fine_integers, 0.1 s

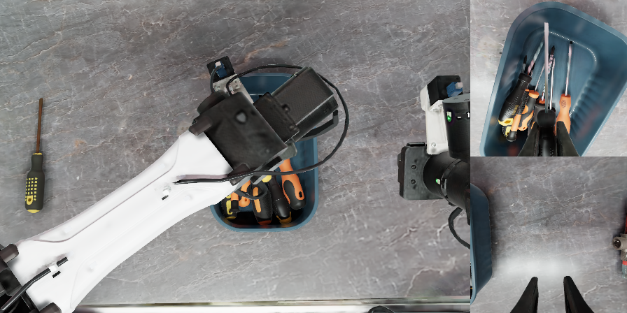R 256 -251 124, 33 6 -94, 3 -100 -5, 28. L 282 -27 109, 19 -5 -98, 34 -93 12, 17. Camera 159 -1 777, 16 0 -99, -1 -100 0
25595,-25129,12376,-30457,-309,-5143,2783,28181,-2652,10897,29933,5479,2762,1720

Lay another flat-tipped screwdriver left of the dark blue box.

25597,-25129,12376,-30458,-311,-5143,2776,27859,735,13272,29418,4667,4293,0
